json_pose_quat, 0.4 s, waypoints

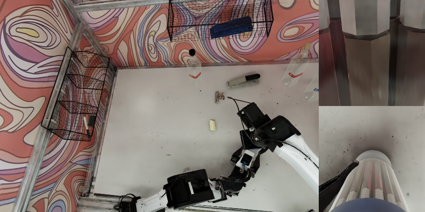R 275 -139 205, 24 2 -97, 17 -99 2, 63. L 273 -143 86, 89 -45 0, -45 -89 0, 60. Camera -7 2 1064, 43 23 -88, 10 -97 -21
{"right": {"position": [0.275, -0.139, 0.205], "rotation": [0.002, -0.989, -0.086, -0.121], "gripper": 0.063}, "left": {"position": [0.273, -0.143, 0.086], "rotation": [0.166, 0.688, -0.163, 0.687], "gripper": 0.060}}

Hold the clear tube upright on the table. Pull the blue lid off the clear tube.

{"right": {"position": [0.277, -0.139, 0.247], "rotation": [0.008, -0.987, -0.080, -0.142], "gripper": 0.048}, "left": {"position": [0.270, -0.136, 0.052], "rotation": [0.126, 0.708, -0.201, 0.665], "gripper": 0.045}}
